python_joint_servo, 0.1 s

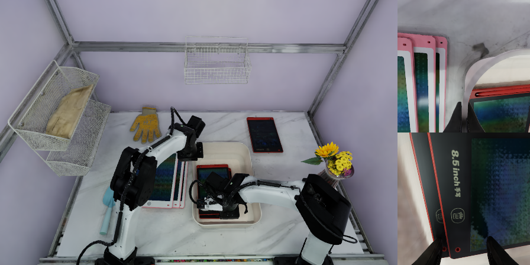R joints 54 102 61 -44 8 -37, 205 -55 26, 16 -1 -99, 99 1 16, 51. L joints -29 121 97 -51 0 -30, 410 76 69, 23 -13 -97, 1 -99 13, 4. Camera -126 65 895, 63 -1 -77, -1 -100 1
right.servo_j([0.943, 1.779, 1.070, -0.761, 0.145, -0.642])
right.gripper.move(0.051)
left.servo_j([-0.509, 2.119, 1.693, -0.882, -0.007, -0.532])
left.gripper.move(0.004)

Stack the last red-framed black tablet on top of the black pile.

right.servo_j([0.926, 1.775, 1.065, -0.711, 0.202, -0.664])
right.gripper.move(0.050)
left.gripper.move(0.000)
